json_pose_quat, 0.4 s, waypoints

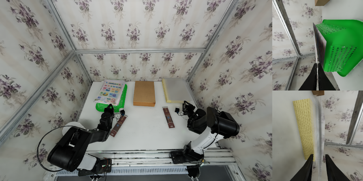R 368 -428 79, 98 -5 -18, 17 -4 98, 31. L 381 210 128, 99 0 -17, -17 7 -98, 2. Camera -40 43 786, 65 -6 -76, -10 -99 0
{"right": {"position": [0.368, -0.428, 0.079], "rotation": [0.458, 0.565, 0.518, 0.451], "gripper": 0.031}, "left": {"position": [0.381, 0.210, 0.128], "rotation": [0.471, -0.521, 0.559, -0.441], "gripper": 0.002}}

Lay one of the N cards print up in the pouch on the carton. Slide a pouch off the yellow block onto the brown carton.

{"right": {"position": [0.372, -0.428, 0.084], "rotation": [0.463, 0.556, 0.516, 0.458], "gripper": 0.032}, "left": {"position": [0.384, 0.208, 0.150], "rotation": [0.482, -0.512, 0.535, -0.468], "gripper": 0.000}}
